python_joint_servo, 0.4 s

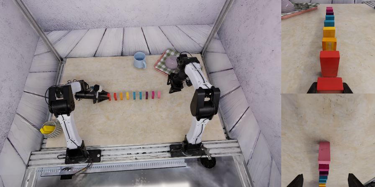R joints 3 112 97 -77 -21 88, 365 -237 121, -2 35 -94, -100 -5 0, 59. L joints 5 131 79 -55 74 107, 370 174 47, 0 -97 -26, -100 0 -1, 28. Camera -116 -20 955, 48 -3 -88, -6 -100 0
right.servo_j([0.047, 1.958, 1.694, -1.346, -0.369, 1.533])
right.gripper.move(0.059)
left.servo_j([0.090, 2.280, 1.386, -0.953, 1.291, 1.865])
left.gripper.move(0.028)

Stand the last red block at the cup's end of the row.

right.gripper.move(0.060)
left.servo_j([0.090, 2.278, 1.380, -0.943, 1.281, 1.853])
left.gripper.move(0.089)
